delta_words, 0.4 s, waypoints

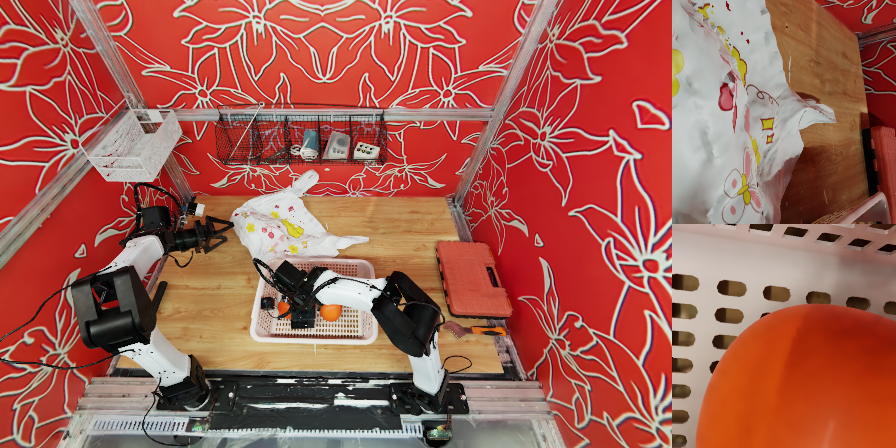R -117 827 367, -26 95 17, -10 -21 97, 91. L -345 683 552, 77 37 52, 50 -86 -13, 92. Camera 871, 0 76 65, 100 0 0

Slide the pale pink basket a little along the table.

R right 22 up 107 away 20 tipnear 2 cw 1 tipleft 5 open 1 L close 1
